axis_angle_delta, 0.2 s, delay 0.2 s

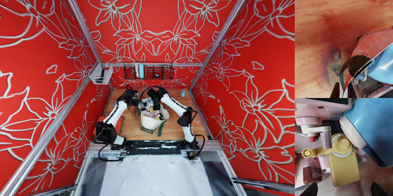R 320 -3 183, 22 3 -97, 97 13 22, 73. L 353 178 198, 50 -30 -81, -33 -93 14, 10. Camera -149 80 879, 64 -1 -77, -1 -100 1

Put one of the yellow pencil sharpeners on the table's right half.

right position: 0.3 0.0 0.5; rotation: -0.26 -0.28 0.93 5.2; gripper: 7.3
left position: 0.0 0.0 0.0; rotation: -0.83 -0.52 -0.18 0.1; gripper: 0.0
